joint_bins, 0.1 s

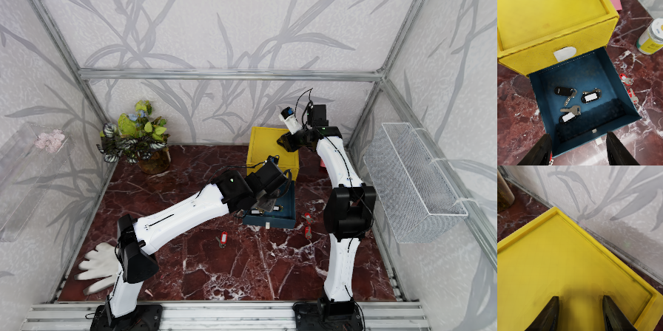R joints 4 122 118 -43 -28 -26, 561 -198 233, 59 49 -64, 64 -77 0, 45. L joints -60 118 123 -61 -21 -28, 305 -110 248, 56 -27 -79, -45 -89 -1, 55. Camera -108 -49 898, 63 -1 -78, 0 -100 1

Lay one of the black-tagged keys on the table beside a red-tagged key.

128 128 128 128 128 128 128 128 128 128 128 128 128 155
